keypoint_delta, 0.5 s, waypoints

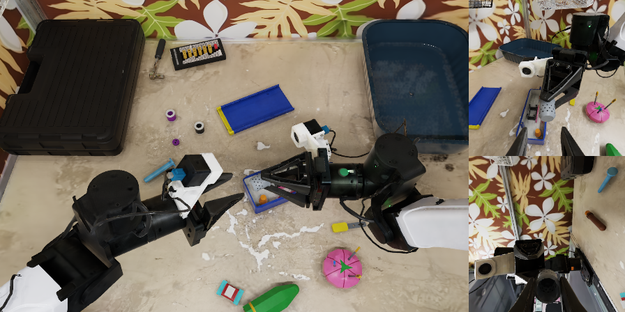R 36 530 240, -100 2 3, 2 100 -7, 26. L -25 506 217, 85 25 46, 48 0 -88, 34. Camera 703, -3 88 48, 100 4 0

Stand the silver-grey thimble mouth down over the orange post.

R499493502501501498499490501 L500500500497500504502500496
